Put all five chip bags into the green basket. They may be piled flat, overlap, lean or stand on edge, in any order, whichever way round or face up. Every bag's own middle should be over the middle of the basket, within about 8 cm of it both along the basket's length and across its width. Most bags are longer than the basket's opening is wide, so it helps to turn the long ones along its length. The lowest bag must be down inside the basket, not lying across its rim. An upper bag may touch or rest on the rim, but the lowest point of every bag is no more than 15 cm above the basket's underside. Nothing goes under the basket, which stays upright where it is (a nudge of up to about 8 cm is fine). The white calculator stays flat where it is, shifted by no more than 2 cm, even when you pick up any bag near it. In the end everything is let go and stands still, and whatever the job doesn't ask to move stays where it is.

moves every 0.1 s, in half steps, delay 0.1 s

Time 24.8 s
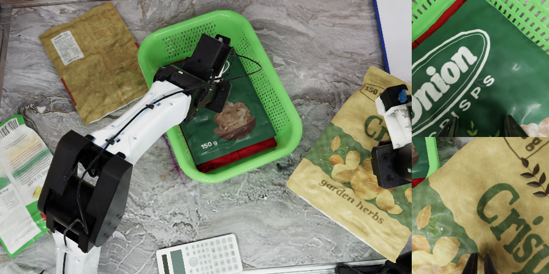C570 R573658303493589544597497522006 L500696353517588544592502460044

R502496496 L471358442
R502496498 L455360442500494502500
R500496498 L439376443500492502500
R500494500 L403426433496488506500
R500494502 L378466430494486506500
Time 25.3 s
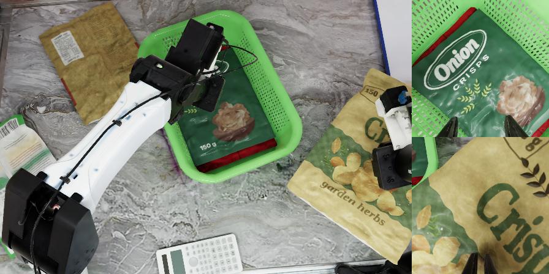C570 R573659303493590543597496523006 L495673344517588545592502461044

R498494502 L344506426492480508500
R498496502 L334524427492480506500
R498496502 L339526432496484504500
L347520440500486502500
L353518444504488500500
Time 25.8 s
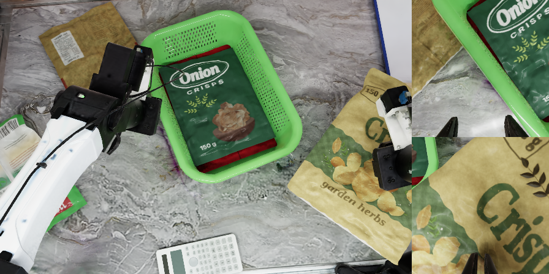C570 R573658303493590544597496523006 L462674330506591541597504477044

L355518446504490500500
L355520444504492500500
L357522444504494500500
L361524443502496500500
L363526443502498500500
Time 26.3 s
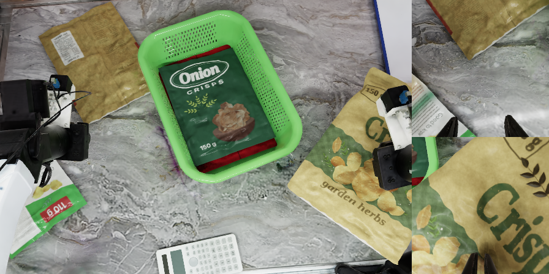C570 R573658303493590544597496523006 L428679318499591541600503495044

L365526445502498500500
L367526445504500500500
L386538456502502500500
L402552467500506498500
L437568487500510498500
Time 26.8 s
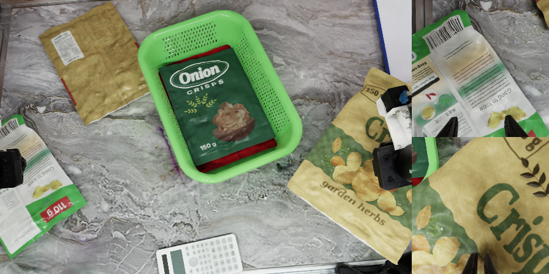C570 R573658303493590544597497522006 L396684306493591540600504509044

L458574502504510498500
L483576513506510500500
L495574518506508500500
L499558518506506500500
L499544516506506500500
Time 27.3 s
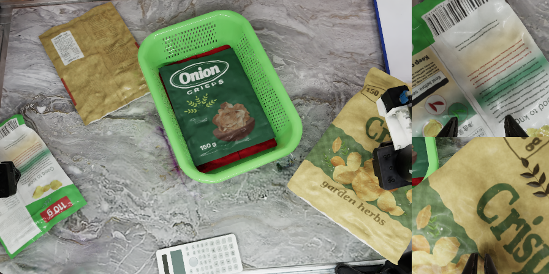C570 R573658303493590544597497522006 L389699305495592539600502507044

L499528512506506500500
L504522508506504500500
L508516504504504498500
L512516501502504496500
L510512499
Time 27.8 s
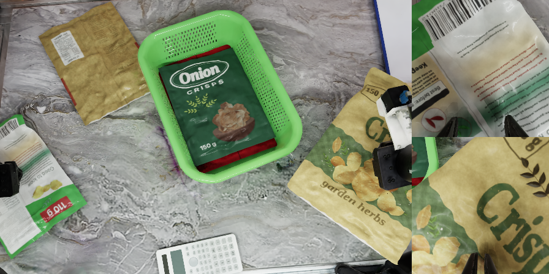C570 R573658303493590544597497522006 L387702306493591541600504507044

L512514497500504496500
L514514497498504496500
L514514497498504494500
L512512495498504494500
L512510495498504496500
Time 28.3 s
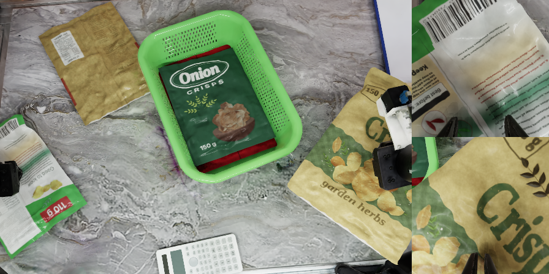C570 R573658303493590544597497522006 L387702307493591542600505507044

L512510495
L510508495
L510508493
L510508493
L510508493
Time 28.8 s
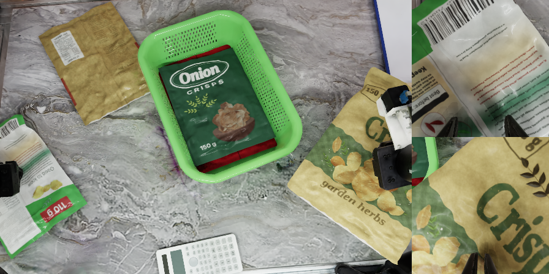C570 R573658303493590544597497522006 L387703307493590543600505505044

L510508493
L510508493
L510508493496500496500
L510508493496500496500
L510508493496500496500
L510508493496500496500
R488500507500496500496 L508506492496500496460
R473502515500490500496 L510506493496500496460
R440506533500476500496 L503506490494498498476
R411508549500464500496 L499508486492496502500
R380508568502452500496 L499506486492496502500
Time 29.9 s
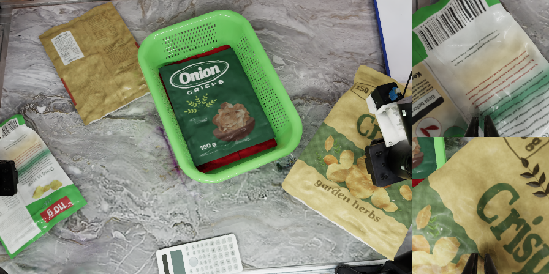C570 R568659305491590543596496528006 L389702308496589545600503504005

R360508579504442502496 L499506488492498502500
R350504582506436502496 L497500488494498502497
R346504582506432502496 L497492490494498500497
R350504576506432502496 L500480494496500500497
R352508570504432502496 L504466496498502500497
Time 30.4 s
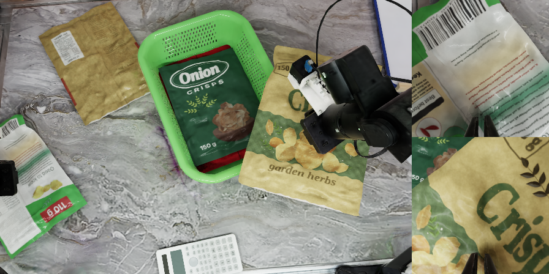C570 R541661321477590536581496559006 L389702308496589545600502504005

R358512565502432502496 L522448505504506500497
R361514561500432500496 L539430516508512502497
R369520553500436500496 L568420534512520503497
R380528544496438498496 L581412550520526505497
R404550529494446496496 L595408563520526507497
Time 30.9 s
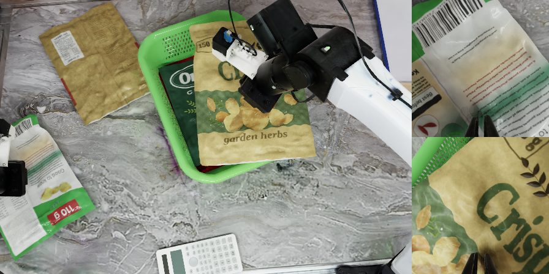C570 R513661338463588530554494584006 L399698308503591541600499495005

R425566522492454494496 L605406566520524505497
R456594508488468491496 L609400570516520505497
R470610502488476493496 L604392574514514505497
R482618497490484495496 L596378575514506507497
R484624499494488498496 L594374571512500505497
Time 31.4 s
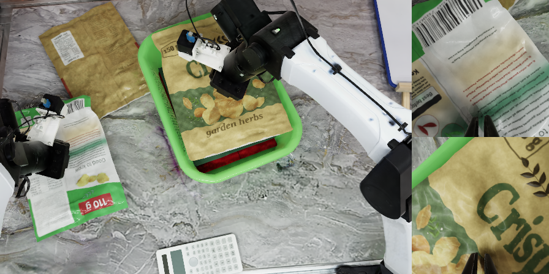C570 R501673345460589521537494593006 L425688316511591539596500472005

R488618499494490500496 L581380562510494503497
R488608501496492500496 L569390554508490500497
R488586499496494502496 L544414540506488500497
R490568497498494502496 L528430532506488500497
R494550496496494500496 L511444525510488499497
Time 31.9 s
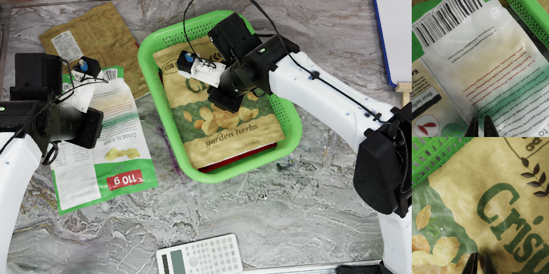C570 R500688346460590520535495594006 L442672325510592537595502467005

R496542492494494500496 L503454524512490499497
R501536488494494498540 L499458524516492497497
R503536486492494498540 L500456530518494497497
R511520483490494495527 L500454532520496497497
R517502479490494495500 L500454532520496497497
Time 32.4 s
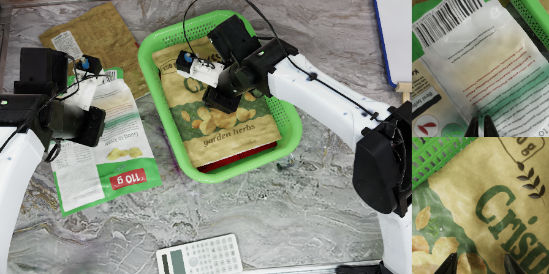C570 R498689347458588522535493594044 L442671324509594534596502471005

R528466471490494495500 L500460530518496497497
R536428468490494495500 L501468524516498499497
R550388467494498500500 L501478516512498499497
R562358467498502504500 L502484508508500498497
R586372454498514506506 L500488504
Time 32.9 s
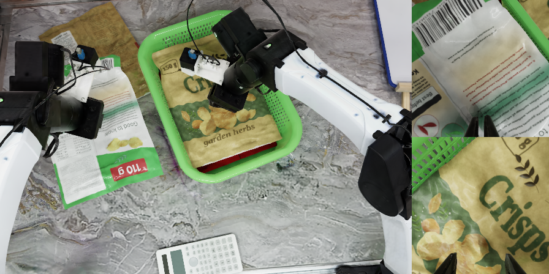C570 R503681345460590520535495594044 L442667327509591540596503473005

R603398445498524508506 L500492502
R630448431495542510514 L502496500
R646484426493558512510
R654500434499570514515
R653496448507578516510
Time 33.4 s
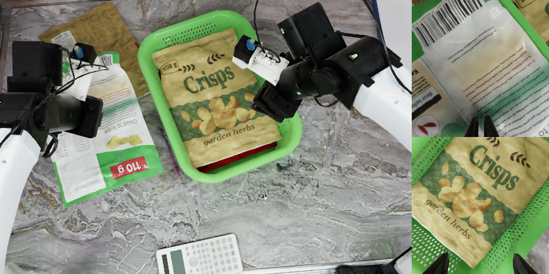C570 R527664334460587531555496583061 L442666328509590542596503473005

R651490456515582517515
R652490458517584517510
R638494463517576513515
R628500467513570511510
R593506477508552506506
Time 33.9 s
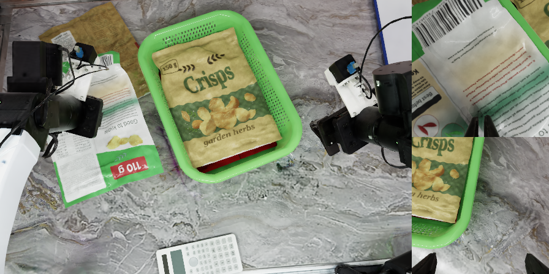C570 R558660322474578557589496546084 L443666328509590542596503473005

R571512484504540504500
R539516490500524500500
R520520493496514500500
R510518497496506500500
R506518498
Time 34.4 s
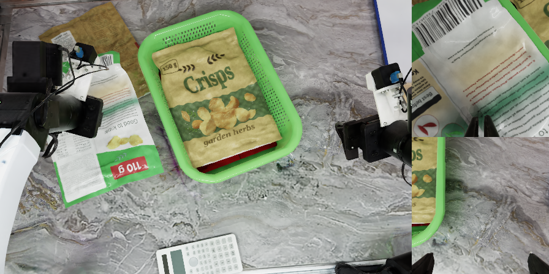C570 R568659319483575564596498528087 L443666328509590542596503473005

R506518496
R504518496
R504514498
R502508500
hold
